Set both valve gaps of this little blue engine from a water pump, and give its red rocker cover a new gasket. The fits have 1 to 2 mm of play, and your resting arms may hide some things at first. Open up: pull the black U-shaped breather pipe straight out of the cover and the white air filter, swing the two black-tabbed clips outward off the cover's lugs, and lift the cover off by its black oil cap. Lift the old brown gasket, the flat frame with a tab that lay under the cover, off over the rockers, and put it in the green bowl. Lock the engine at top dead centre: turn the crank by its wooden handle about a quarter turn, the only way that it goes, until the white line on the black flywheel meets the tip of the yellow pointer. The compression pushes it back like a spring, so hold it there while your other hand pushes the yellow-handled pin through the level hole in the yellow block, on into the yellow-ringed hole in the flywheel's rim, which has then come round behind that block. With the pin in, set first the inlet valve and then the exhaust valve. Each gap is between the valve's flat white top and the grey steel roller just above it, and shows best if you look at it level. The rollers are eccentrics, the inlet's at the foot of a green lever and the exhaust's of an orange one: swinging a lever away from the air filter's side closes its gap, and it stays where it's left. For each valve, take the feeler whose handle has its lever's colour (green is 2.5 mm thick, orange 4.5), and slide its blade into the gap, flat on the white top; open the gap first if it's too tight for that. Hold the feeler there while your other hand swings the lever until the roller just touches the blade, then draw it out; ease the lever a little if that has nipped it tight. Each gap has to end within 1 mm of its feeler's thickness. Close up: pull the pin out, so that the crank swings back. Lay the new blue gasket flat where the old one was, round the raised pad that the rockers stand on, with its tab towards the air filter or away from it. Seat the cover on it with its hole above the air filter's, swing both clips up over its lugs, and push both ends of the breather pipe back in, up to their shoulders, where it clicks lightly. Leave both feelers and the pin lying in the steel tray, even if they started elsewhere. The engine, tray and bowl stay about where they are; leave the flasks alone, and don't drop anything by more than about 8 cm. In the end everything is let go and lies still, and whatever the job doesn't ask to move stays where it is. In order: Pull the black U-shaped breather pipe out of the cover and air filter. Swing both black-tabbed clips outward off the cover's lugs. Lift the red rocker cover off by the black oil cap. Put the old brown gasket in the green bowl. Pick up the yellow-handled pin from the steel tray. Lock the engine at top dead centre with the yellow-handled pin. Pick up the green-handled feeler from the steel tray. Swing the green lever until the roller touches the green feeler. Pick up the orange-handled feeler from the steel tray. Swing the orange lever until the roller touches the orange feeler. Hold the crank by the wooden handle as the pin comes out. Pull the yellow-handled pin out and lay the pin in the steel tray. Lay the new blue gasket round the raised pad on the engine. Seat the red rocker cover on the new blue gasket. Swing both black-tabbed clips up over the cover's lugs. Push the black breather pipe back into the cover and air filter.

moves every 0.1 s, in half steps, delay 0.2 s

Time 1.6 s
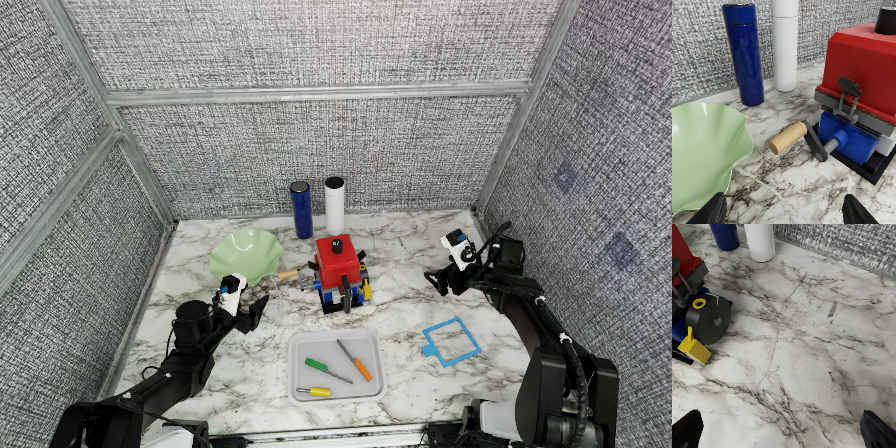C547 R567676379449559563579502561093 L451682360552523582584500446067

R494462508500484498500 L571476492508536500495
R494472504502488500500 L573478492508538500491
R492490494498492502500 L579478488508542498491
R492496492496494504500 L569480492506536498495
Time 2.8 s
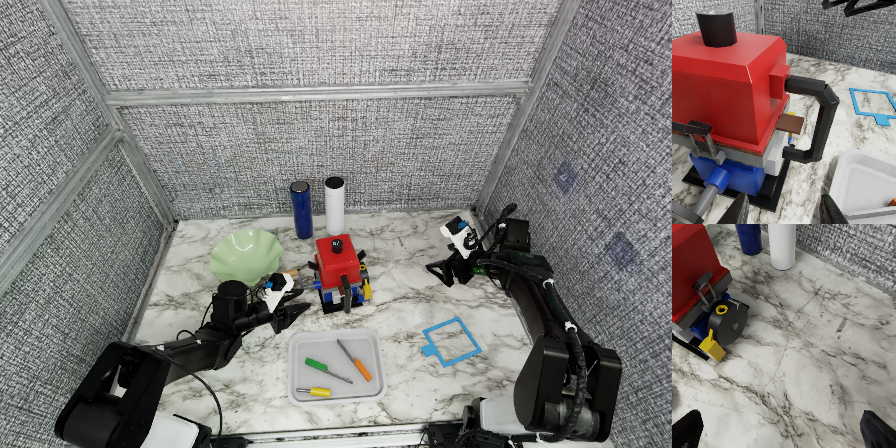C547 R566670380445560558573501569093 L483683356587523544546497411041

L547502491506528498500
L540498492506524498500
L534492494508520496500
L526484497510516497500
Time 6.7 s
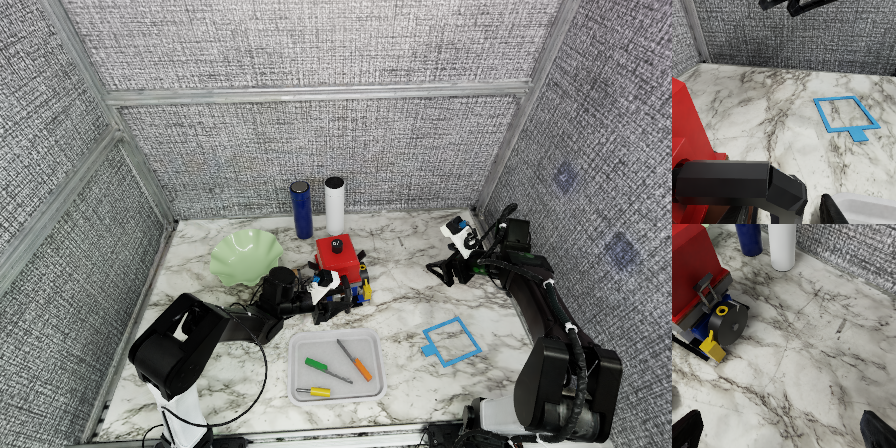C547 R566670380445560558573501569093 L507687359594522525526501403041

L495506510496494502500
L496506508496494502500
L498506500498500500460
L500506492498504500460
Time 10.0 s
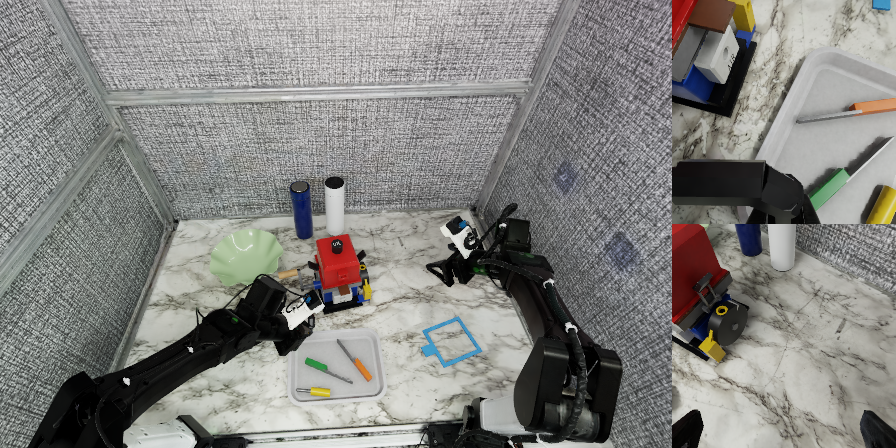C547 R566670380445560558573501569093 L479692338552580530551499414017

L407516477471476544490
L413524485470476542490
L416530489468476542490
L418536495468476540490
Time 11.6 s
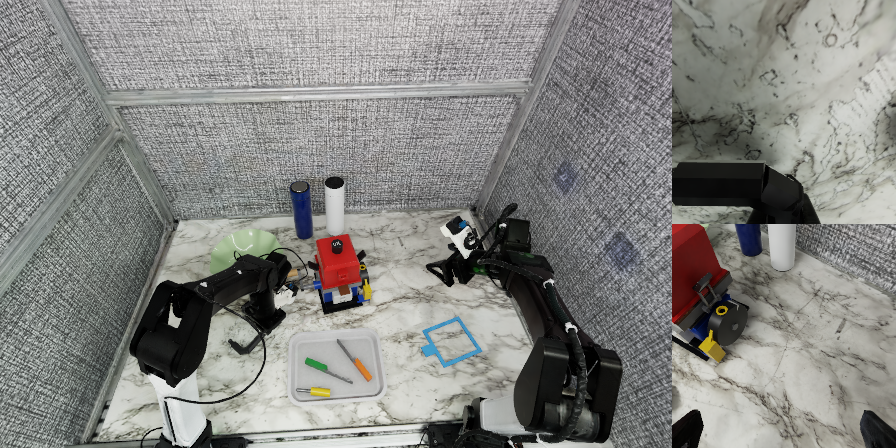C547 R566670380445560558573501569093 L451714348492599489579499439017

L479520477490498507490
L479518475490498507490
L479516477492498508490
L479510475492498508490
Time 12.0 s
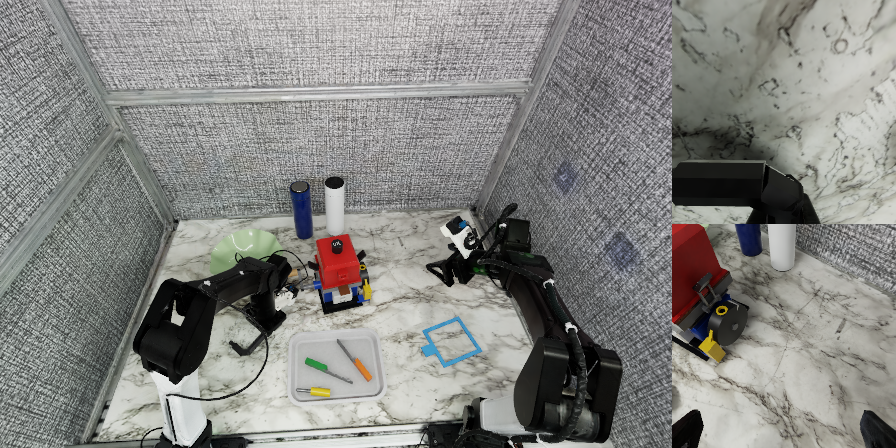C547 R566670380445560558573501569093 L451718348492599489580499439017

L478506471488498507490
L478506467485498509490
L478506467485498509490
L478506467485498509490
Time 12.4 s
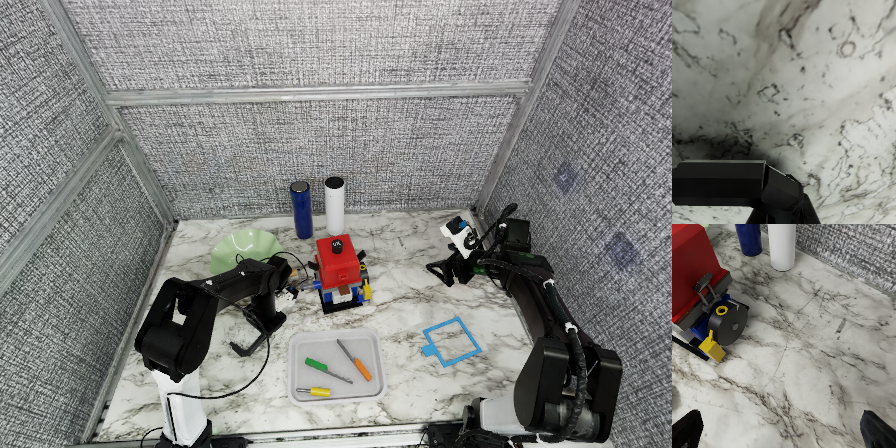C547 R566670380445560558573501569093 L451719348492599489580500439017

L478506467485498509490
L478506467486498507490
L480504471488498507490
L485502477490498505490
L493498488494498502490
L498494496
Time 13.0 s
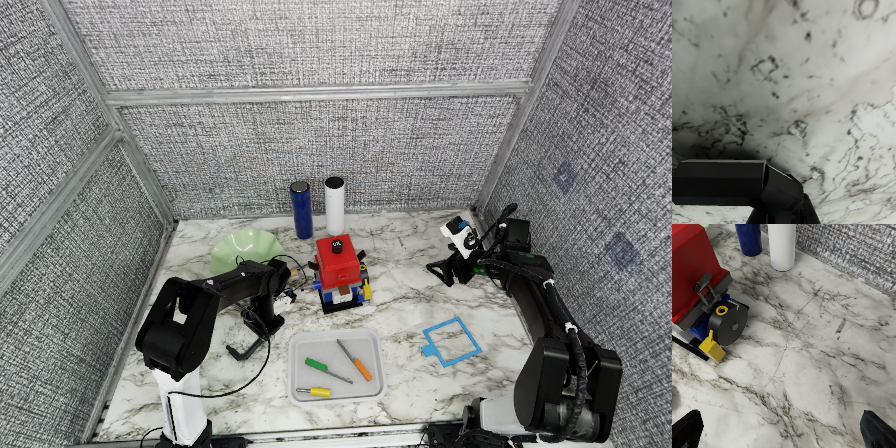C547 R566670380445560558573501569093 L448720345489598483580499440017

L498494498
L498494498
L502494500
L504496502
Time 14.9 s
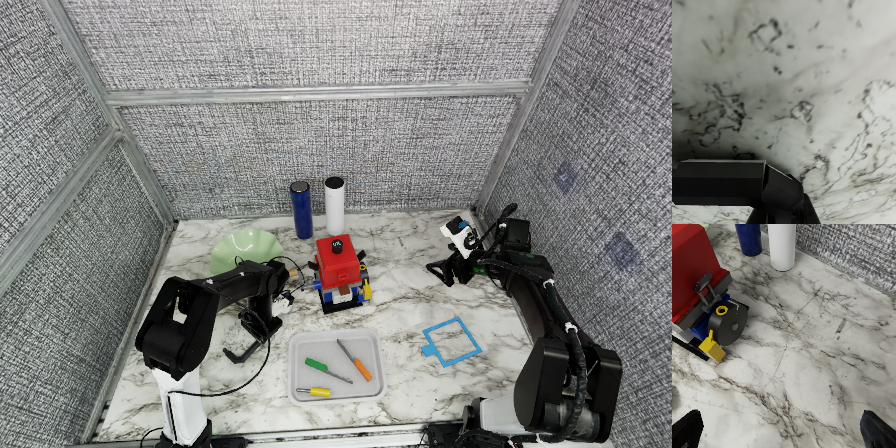C547 R566670380445560558573501569093 L447719344488598482580499441017

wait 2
R489504511490510503500 L502500502502500500514
R481508521482522507500 L502498502502500500507
R458510528473530515500 L500498502502500500518
R436510531467532520500 L500498500500500500510
R426512534464532526480 L500486500500500500507
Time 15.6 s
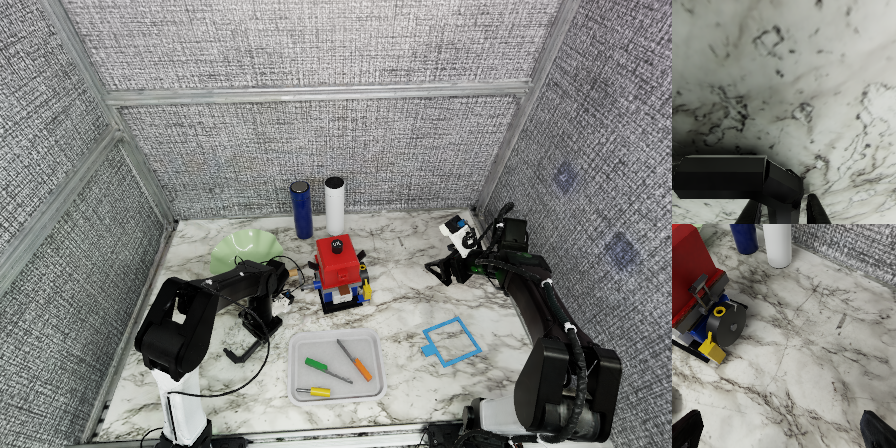C547 R563671380447562558577506564093 L447719344488598483580499441028

R426510536464532528480 L500472500
R426504538466532530473 L502446498498498500500
R424500540468532530483 L502428492494496500500
R420498540470532532475 L513418485488484491500
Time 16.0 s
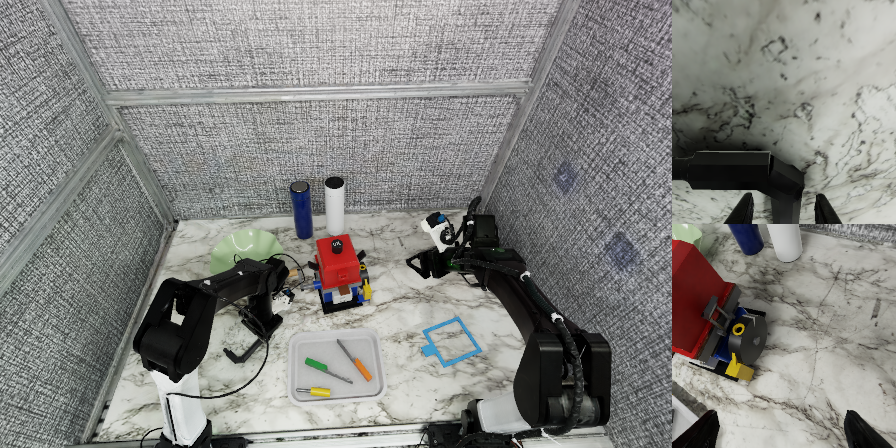C547 R550675382446567551581527551066 L448716346489598485580500441035

R418498539470532532484 L521418475481474483500
R418498539472532535480 L530424468475466475500
R418496541474530537488 L534430468474460470500
R420498538476526533493 L537434480476456467500
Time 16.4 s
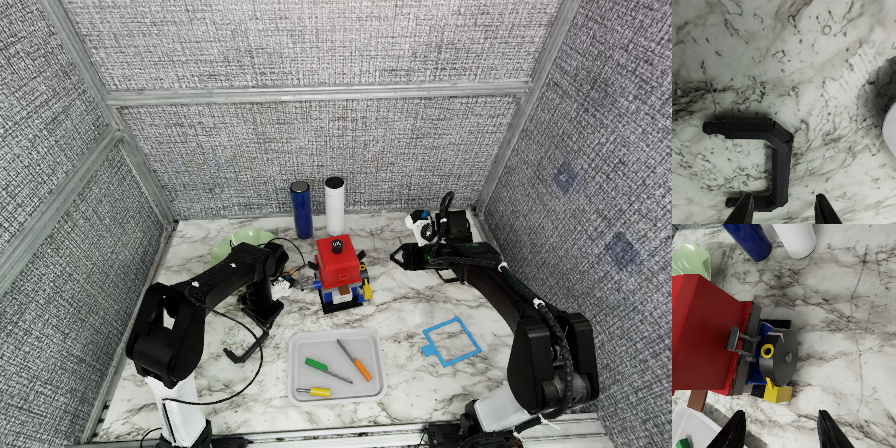C547 R537677385442567546581546535036 L452702348497599484585494447035

R420500536478522531500 L544436492478454465500
R443500525485514521500 L547440511482454465500
R465498514489506513500 L549448523484456465500
R483494513498502508500 L548462537486458465500
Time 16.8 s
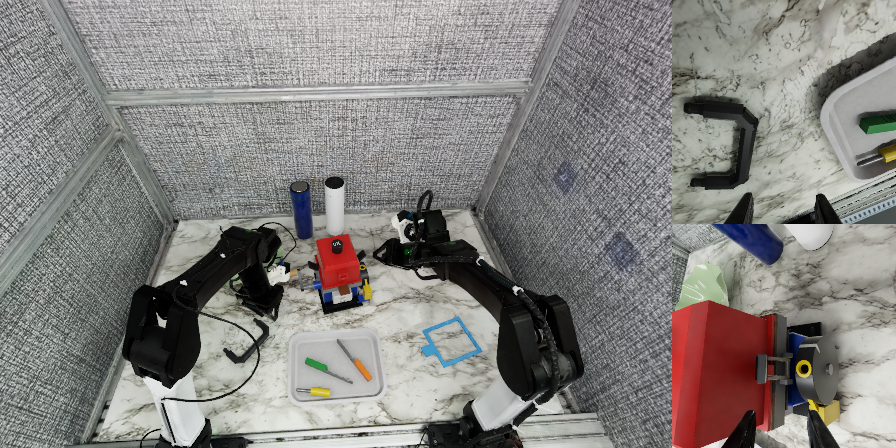C547 R525680387437565543577561520030 L458691350517597482591477466035

R487490513 L547476551488458467500
R487490513 L547484559490458465500
R489492513 L548484567492456465500
R489492513 L548482573496454464496
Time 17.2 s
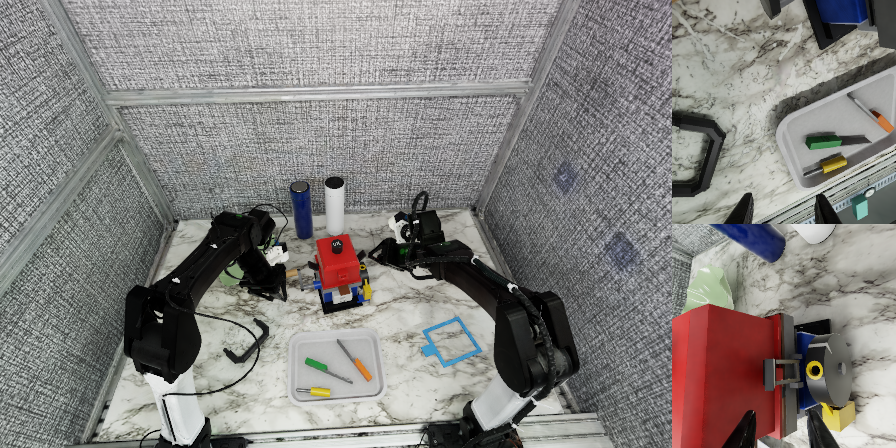C547 R525680386437565542576563517030 L464683358536593487591463484035

R489492513 L548480581500454464500
R489492513 L548480577502458466500
R491492510 L546482573504464470500
R494496504 L540486564505470474500
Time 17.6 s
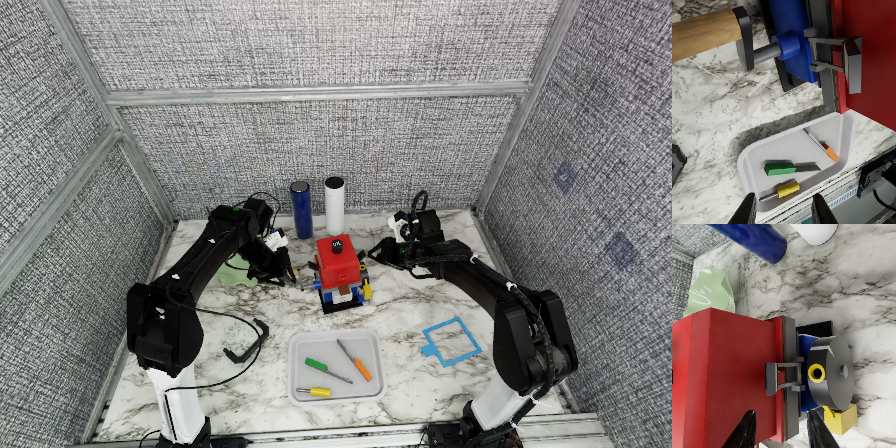C547 R524679388436564543575563517030 L470678367550586498586450503032

L529496548503478480500
L528498542503482482500
L524500535503484484500
L522502531503486486500
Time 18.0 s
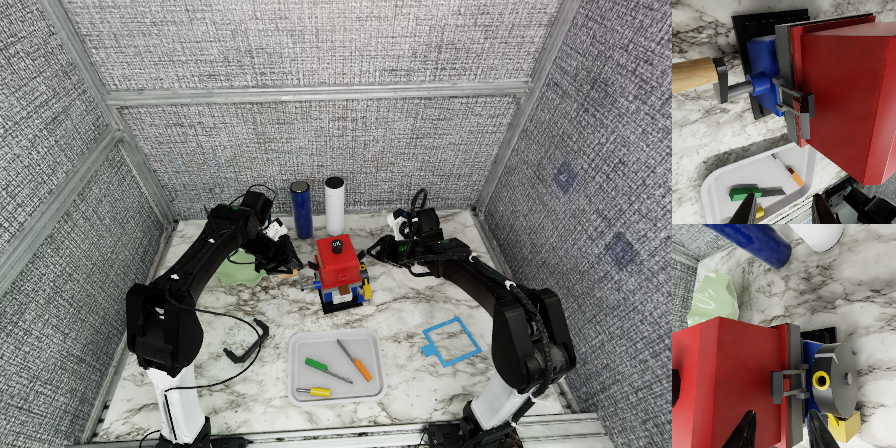C547 R523679388436563543575564518030 L474675374557581509580442512032

L521504527501488486500
L519500525503488488500
L517500521503492488500
L511508517500492492500
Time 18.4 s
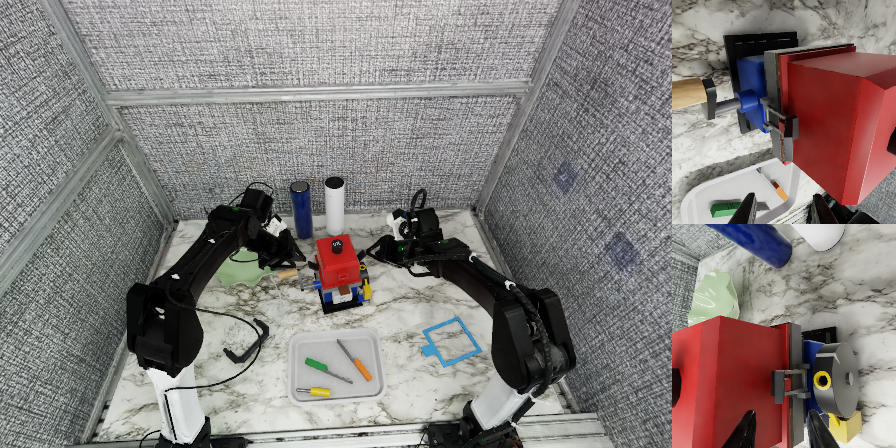C547 R523679388436563543575564518030 L475674379560579515577438518032

L505512514500492496500
L503514510498494496500
L504514508
L504512506
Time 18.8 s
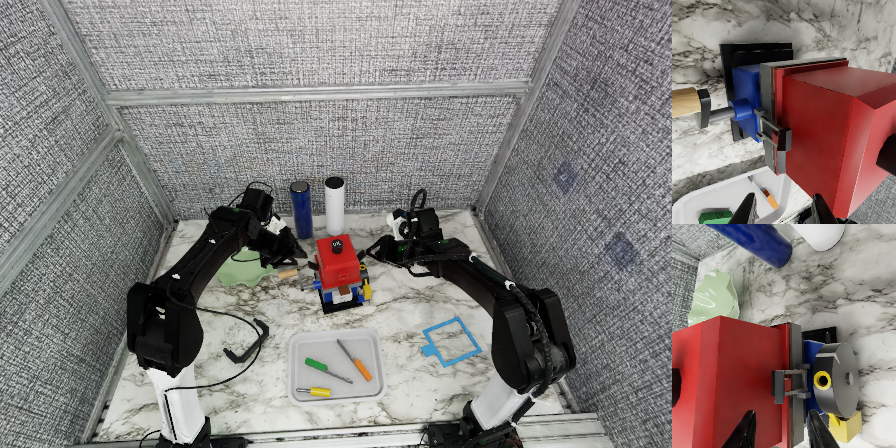C547 R523679388436563543575564518030 L476674380561578517575437521032

L504510504
L504512504
L504510504
L504510504
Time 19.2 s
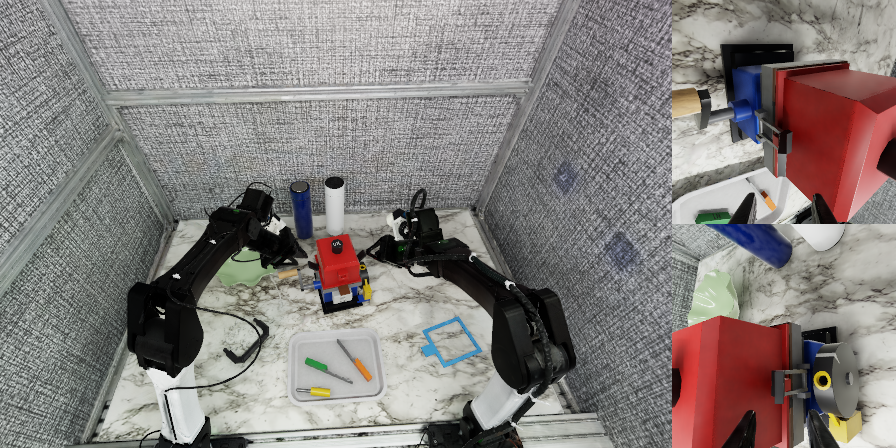C547 R523679388436563543575564518030 L476674380561578517574437522032

L504508504
L504504502
L502504502
L502504500
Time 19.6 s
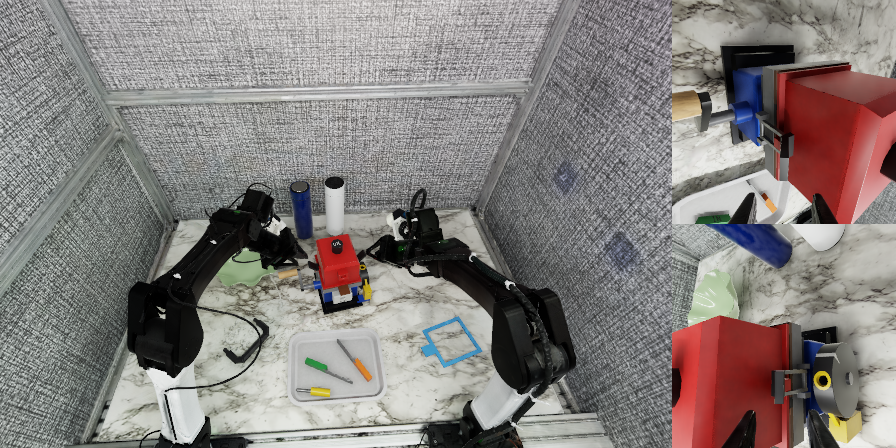C547 R523679388436563543575564518030 L476675381561577518574436522032

hold
hold
hold
R490510503504504500500 L508516506506500502500
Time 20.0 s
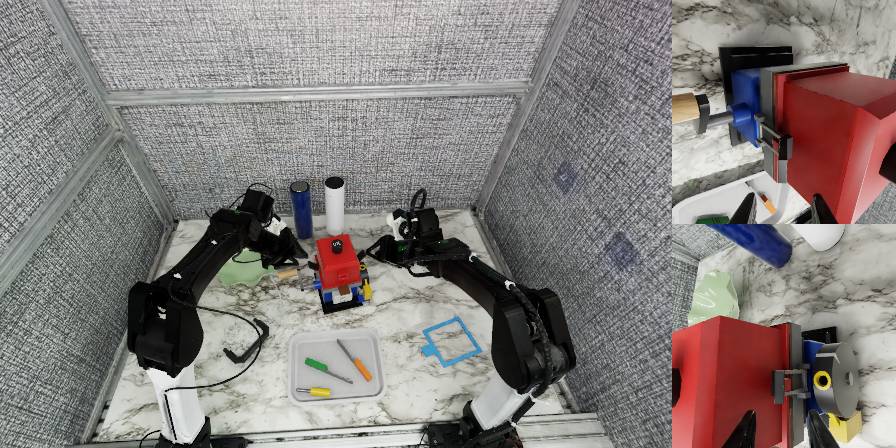C547 R523679388436563543575564518030 L476675381561577518574436522032

R479520509508506502500 L515530515512498503500
R471526514508506502500 L521542513510498503500
R473526523506504500500 L525540515508498504500
R481520525504504500500 L521526517508498504500
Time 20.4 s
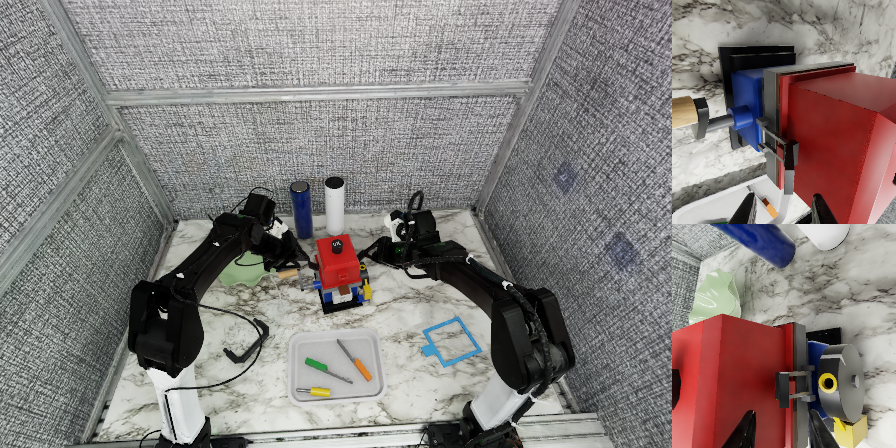C547 R520681388435562544574564519030 L478681380562577517574436521032

R487514521 L517524515504498504500
R493502518506504500483 L507526510500498504483
R497492514506504500483 L500526508498496506483
R499490510504502502486 L498516508500498502484
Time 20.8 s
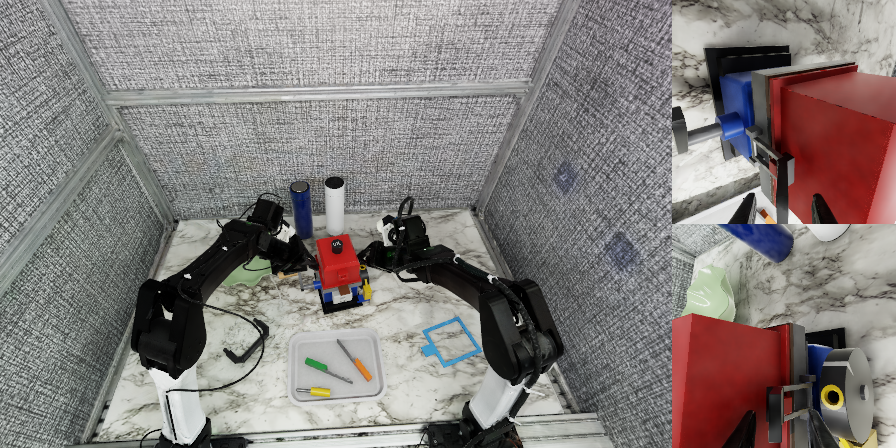C547 R517686390435563543574564519022 L482682381562576519573435519024

R500492504502500506494 L500504508500498498493
R496484504501496516500 L505492512507502486500
R492476504501494526500 L513484517511504477500
R496474506500492540500 L509480515518506463500
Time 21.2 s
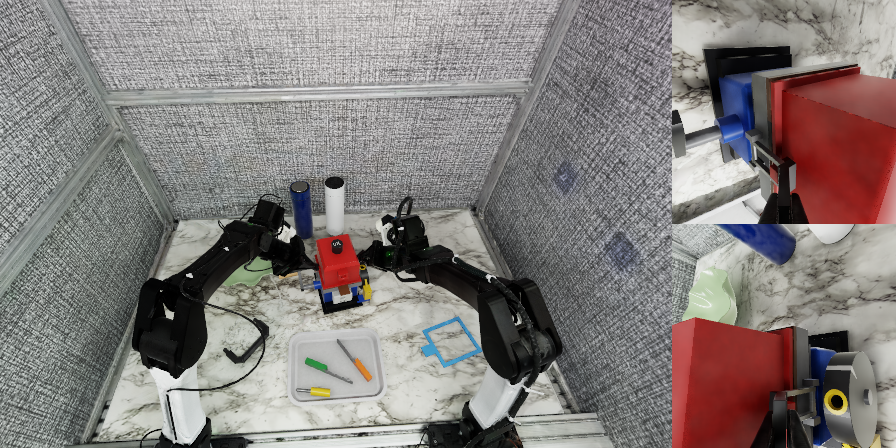C547 R517685390435562544574565519006 L482683382563575519573434519006

R500472506497490550500 L501476512523506453500
R504470508497490558500 L493476510525506449500
R506470508497490560500 L491476510525506447500
R506470506499492560500 L490482507523506447500
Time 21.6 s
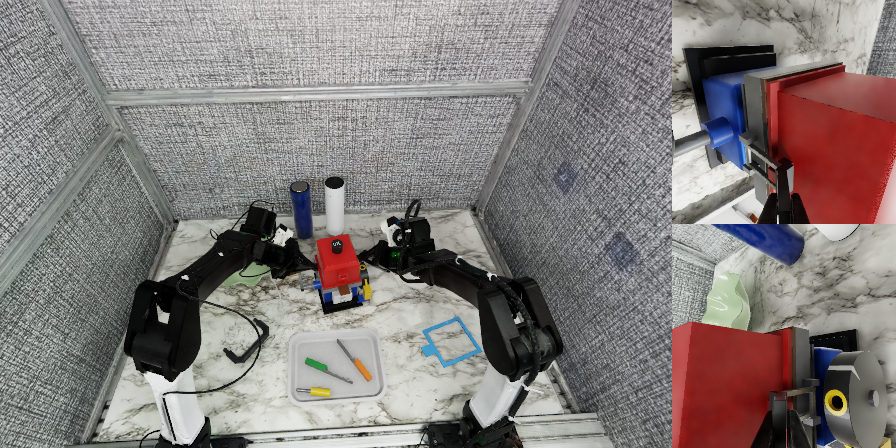C547 R518686390425552541562577516006 L481683381576561522559421516007

R508470508501492556500 L490488505521504449500
R506466508504494542500 L494484508516504463500
R504472508504496530500 L498488506511502475500
R502476508505500520500 L500490506509502482500
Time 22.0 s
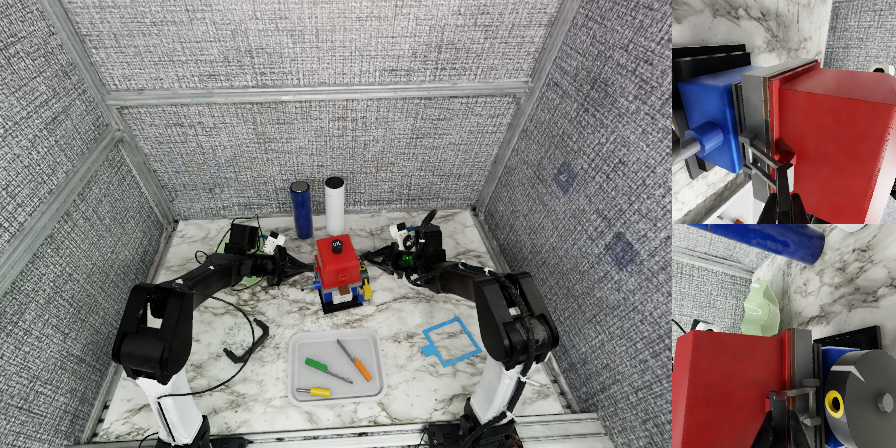C547 R521687391414534538540591511006 L478685380588540525538408511007

R501480510505500514500 L500494504507502484500
R503484510505502512500 L500498502507502486500
R503490510505502510500 L500502500505502488500
R505494512503504510500 L498506498503502490500
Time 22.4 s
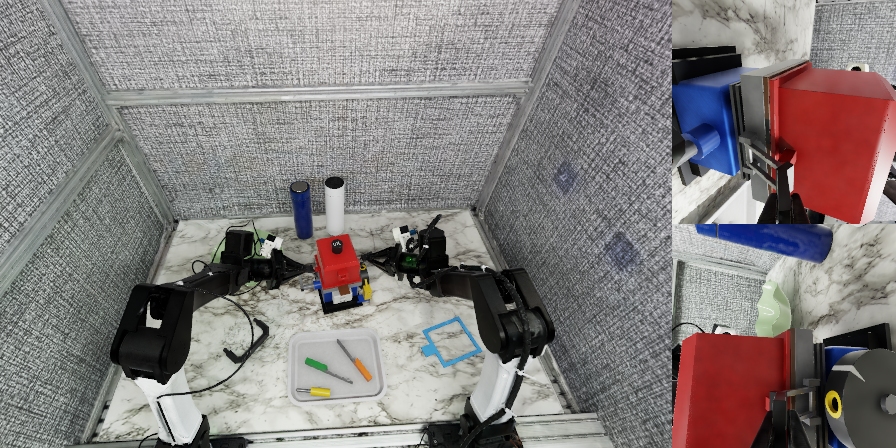C547 R521688391412529537534594509006 L477685380590534526533406509007

R505498512504504508500 L498508498501502490500
R505496512504506506500 L500508498500502492500
R503496512504506504500 L500506498500504494500
R503494510504506502500 L500506498
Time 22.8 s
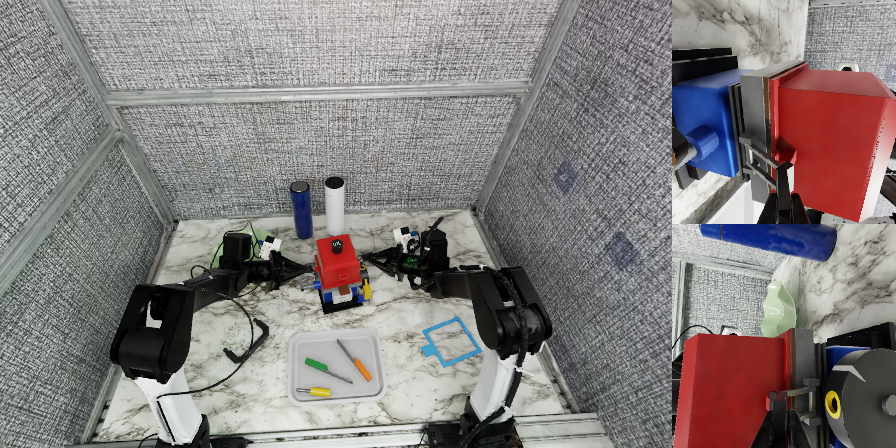C547 R522688391410525536530595508006 L477686380591531528530405508007

R503494510504506500500 L500506498
R503494510504504500500 L500506498
R503494510504504500500 L500506498
R501494510504504500500 L502506498
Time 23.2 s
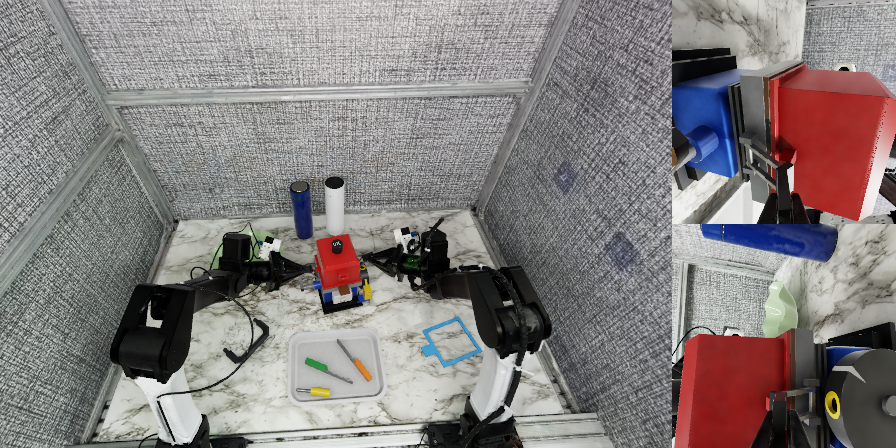C547 R522688391410525537530595508006 L477686380591530528529405508007

R502494508504504500500 L502504498
R502494508504504500500 L502504498
R502494508504504500500
R502494508504504500500
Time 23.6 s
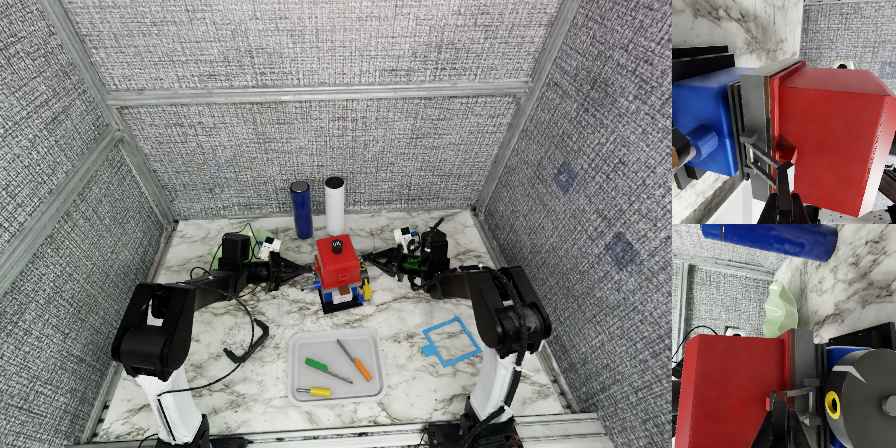C547 R522688391410525537530595508006 L476686380592529526528404507007

R502494508504504500500
R502494508504504500500
R502494508504504500500
R502494508504504500500
R502494508506504500500
R502494508504504500500
R502496506504502500517 L500502500498498500517
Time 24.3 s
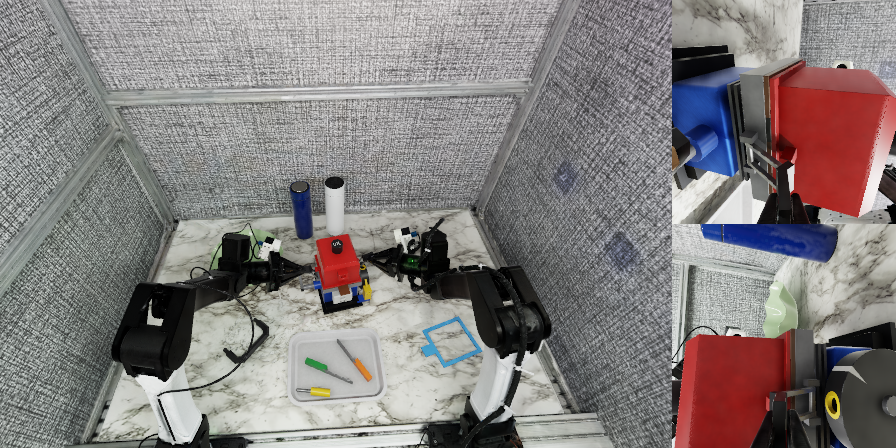C547 R522688391410525537529595508006 L476686380592529526528404507007

R502498504502502500517 L498502500498498500517
R500500500500500500527 L498500500500498500528
R500504496498498500518 L500496502502498500518
R502506492496498498511 L496492502502500500510
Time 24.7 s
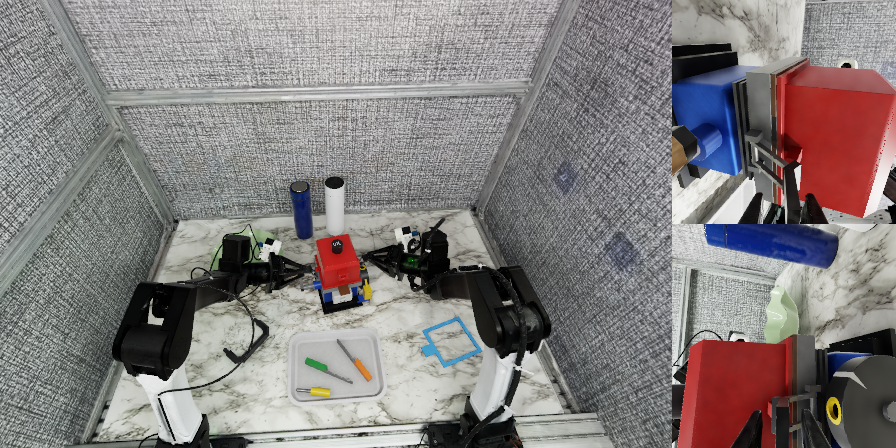C547 R522687392411524539529595508030 L476687380592529526528404509032

R504506492 L492490502
R525502481 L470484494
R546498472 L449478485504500502500
R548490459501494484500 L435472482513502515500
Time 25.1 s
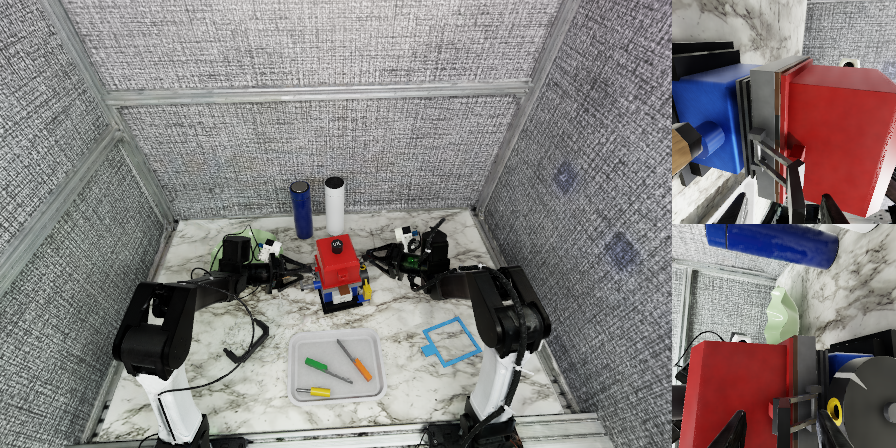C547 R522688392411524539529595508041 L476688379592530525528405510042

R545476454508492470500 L433464480523504525500
R523464451516488459500 L447458481532508534500
R511464453519486451500 L455460485538510540500
R506472458519486449500 L455470489538508544500
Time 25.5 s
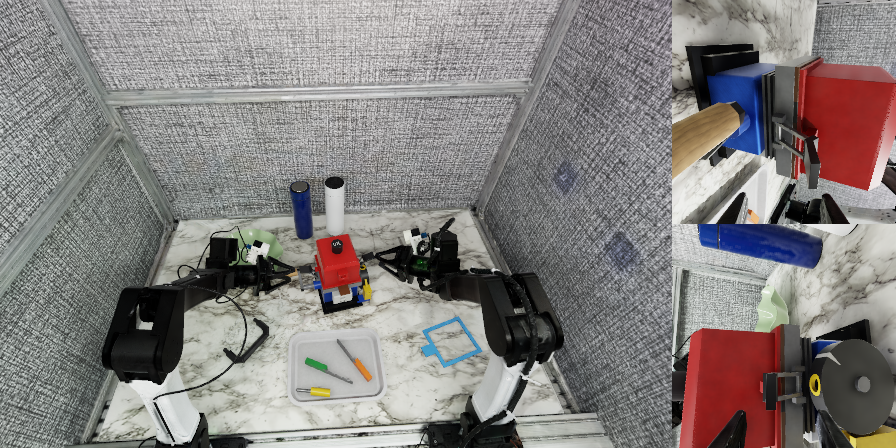C547 R529686388414531539538592510041 L467686377590535526535407505042

R504478458517486449500 L450476491537506546500
R506480456517488449500 L448476491539506546500
R508476456519488447500 L446470493541506546500
R508466458521488449500 L446464497544506544500
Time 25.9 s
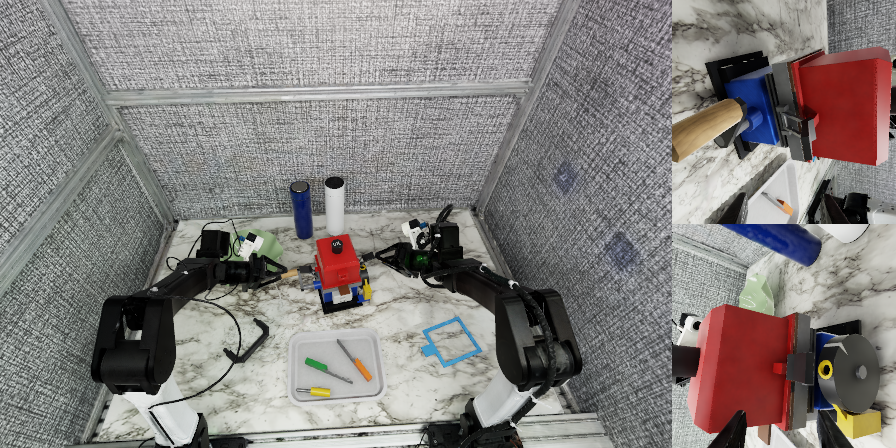C547 R529680385420546539557579522041 L461684375583547528552415489042

R508458460525488449500 L446460499544508544500
R508456462525488451506 L444462499545508547500
R510456463525488451506 L444466497545508547500
R508456466525490453505 L442464497547506547500
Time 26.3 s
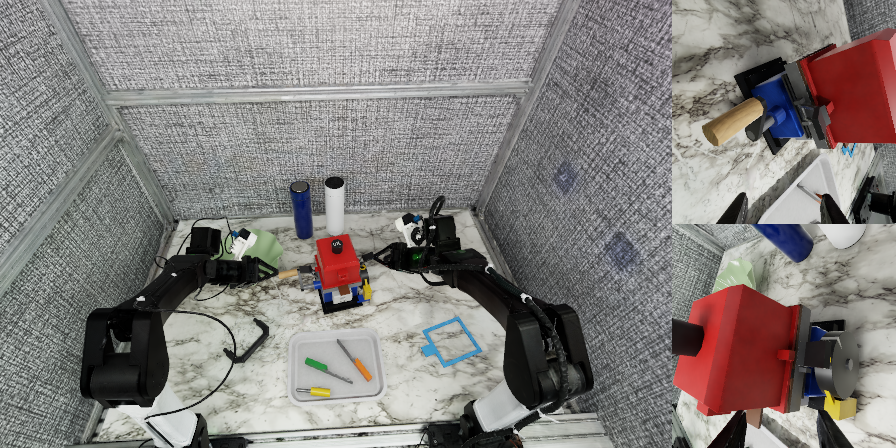C547 R528675381430558542571561535043 L455681374575557534565430472042

R508456468525490453500 L442462499547506547500
R504454470527490451500 L444464499546506545500
R501450474529492450500 L446468499544506542500
R495450480531492450506 L446470497544506542500
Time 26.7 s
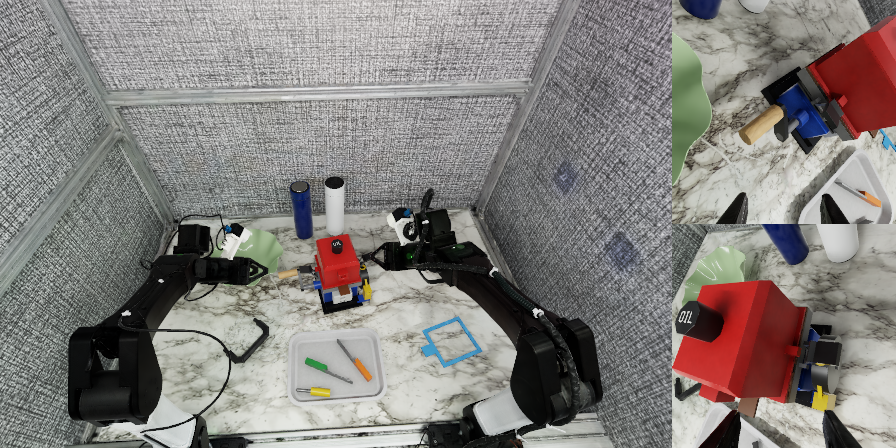C547 R526668379441566547580540545048 L448677374566562544575451456042

R491452485533492452506 L446468497546506543500
R482458493531492456506 L446464499548506543500
R476462501528494458500 L446460501550506543500
R461476510520494469505 L456464502542504532500
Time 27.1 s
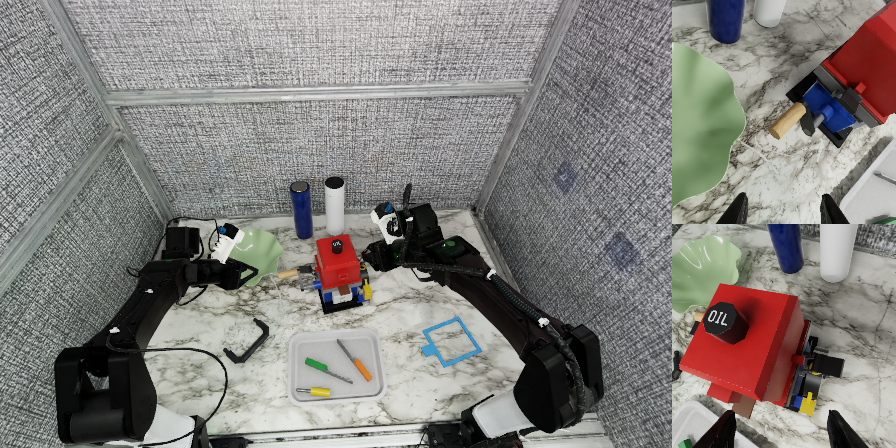C547 R520661378452568555582514555055 L442675372557563552580473446042

R457494518509496476500 L466468500533502524500
R463506520501498484500 L476472501525502517500
R469504516499500488500 L480474501519500513500
R480496507498500492500 L482476501515498511500
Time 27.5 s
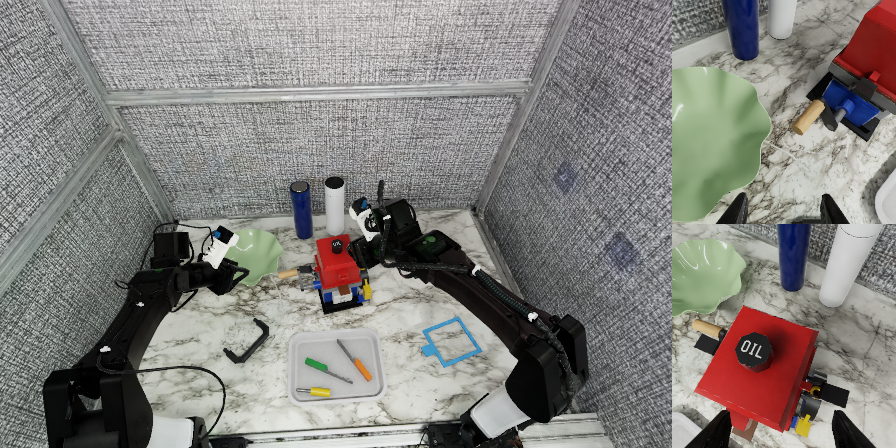C547 R511659381457568559581501559059 L438673371552561559580490440042

R484494501 L484478501514496509500
R488496499498498496500 L486478501512496507500
R488498499 L486480503512496507500
R490500499496498498500 L486478503512496507500
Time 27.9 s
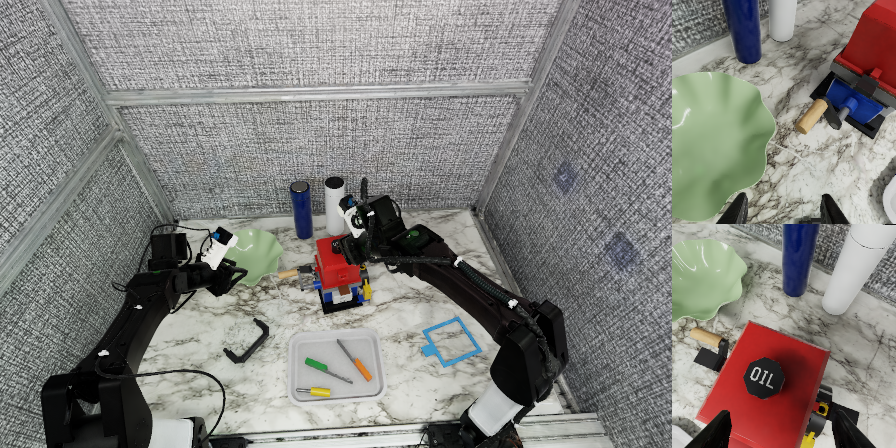C547 R506659383458568560581498559059 L437672371552561560579493439042

R488498501 L486478503510496507500
R488496499496498498500 L490482503508496504500
R488494499 L494488504506498502500
R492496498 L496494504
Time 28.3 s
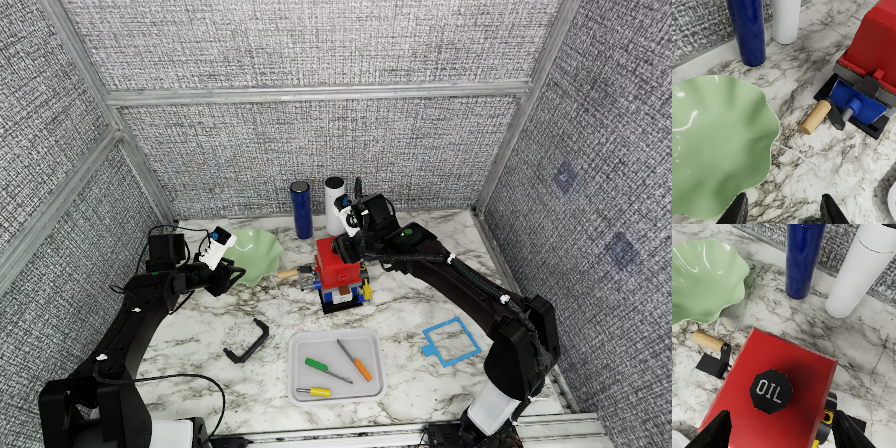C547 R503659384457569559580498560059 L436670371550560563580496440042

R500498494 L498498502
R504500492
R506498492
R506498492
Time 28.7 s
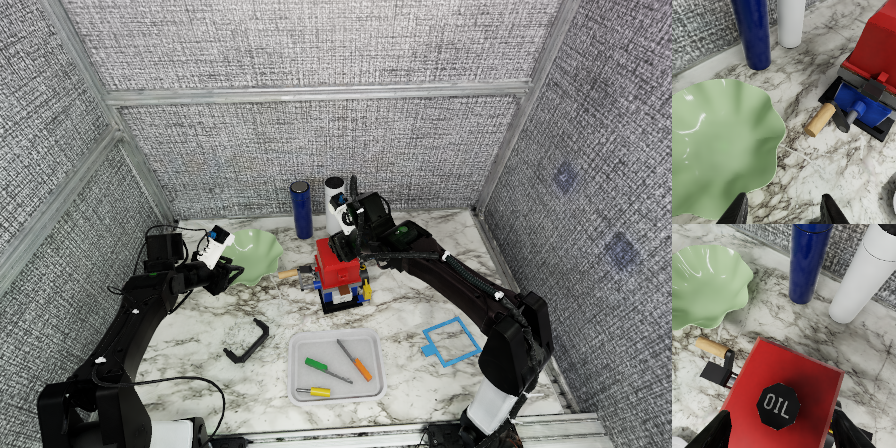C547 R502659385457568559580499560059 L436670371549559564580498440042

R506498492
R506500492494498498500
R504500492
R504502494
R504502496
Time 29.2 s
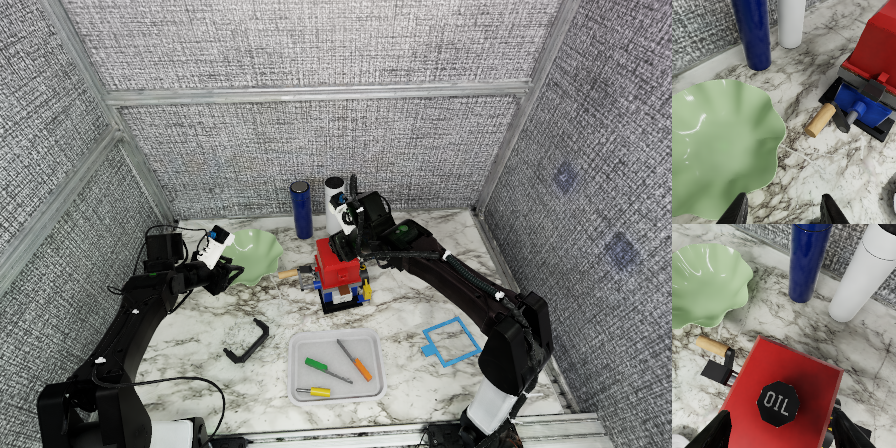C547 R502658385457569558580499560059 L436670371549559564580498440042

hold
hold
hold
hold
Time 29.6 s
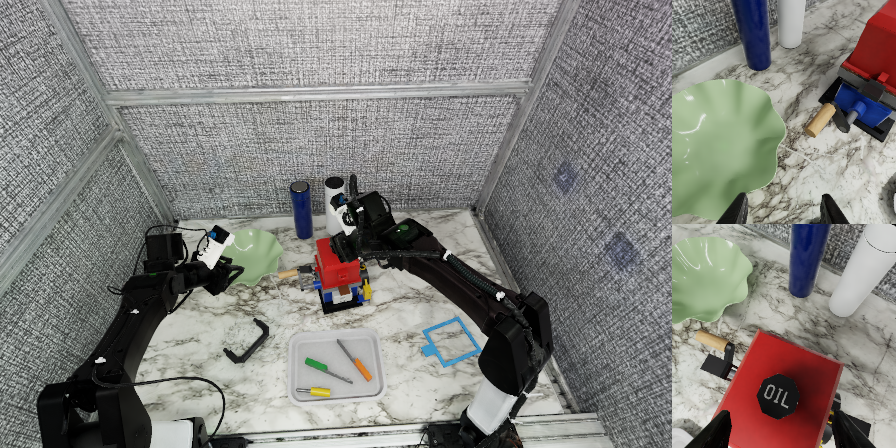C547 R503659384458571557580499560059 L436670371549559564580498440042

hold
hold
hold
R487508513510500507500
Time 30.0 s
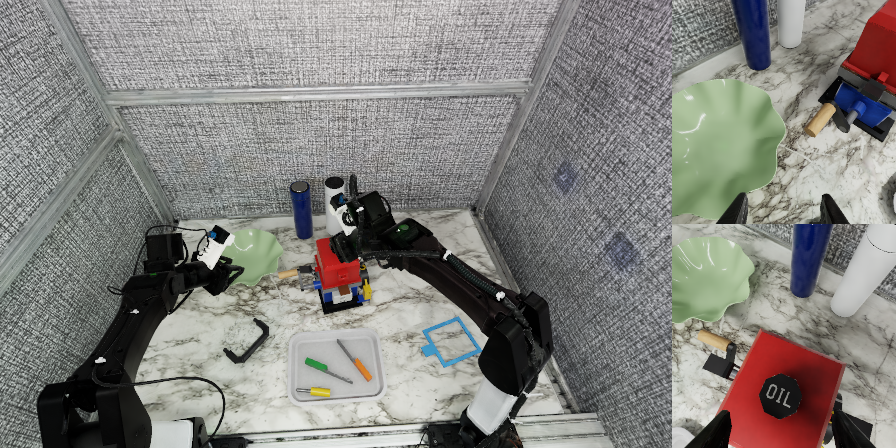C547 R502659384457570557579499561059 L436670371549559564580498440042

R479516525517500511500
R481520525517500511500
R487528519512502507500
R489522515508502504500
